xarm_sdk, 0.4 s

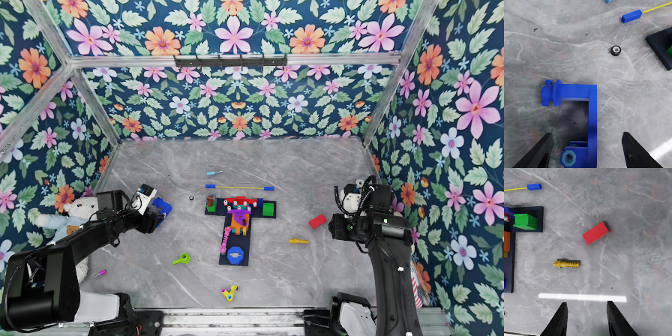R 218 -305 179, 45 18 -88, -1 -98 -21, 37. L 332 289 63, 61 -32 -73, -47 -89 0, 66. Camera -119 -67 883, 62 1 -78, 0 -100 -1
right.set_servo_cartesian([217.9, -305.3, 179.1, -166.8, -25.9, -6.7])
right.set_gripper_position(340)
left.set_servo_cartesian([332.3, 288.6, 63.4, 179.8, -43.4, -27.6])
left.set_gripper_position(601)

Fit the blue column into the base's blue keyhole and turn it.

right.set_servo_cartesian([217.7, -305.2, 179.0, -166.7, -25.9, -6.7])
right.set_gripper_position(343)
left.set_servo_cartesian([332.0, 283.6, 64.8, 178.4, -44.9, -28.3])
left.set_gripper_position(607)
